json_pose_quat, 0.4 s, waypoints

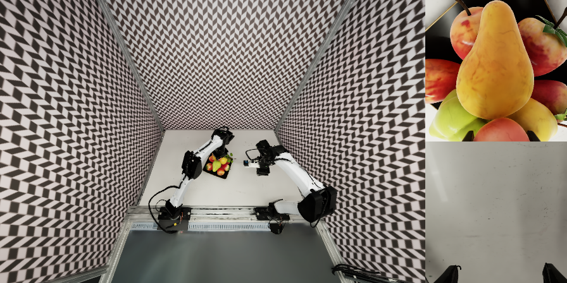R 227 -233 159, 9 3 -100, 99 -12 8, 63. L 346 16 112, 0 2 -100, 54 -84 -2, 40. Camera -118 59 882, 63 1 -78, 0 -100 -1
{"right": {"position": [0.227, -0.233, 0.159], "rotation": [0.017, 0.748, 0.662, 0.041], "gripper": 0.063}, "left": {"position": [0.346, 0.016, 0.112], "rotation": [0.010, -0.960, -0.280, -0.003], "gripper": 0.040}}

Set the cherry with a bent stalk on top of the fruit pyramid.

{"right": {"position": [0.227, -0.234, 0.159], "rotation": [0.019, 0.745, 0.666, 0.040], "gripper": 0.062}, "left": {"rotation": [0.002, -0.961, -0.276, -0.001], "gripper": 0.055}}
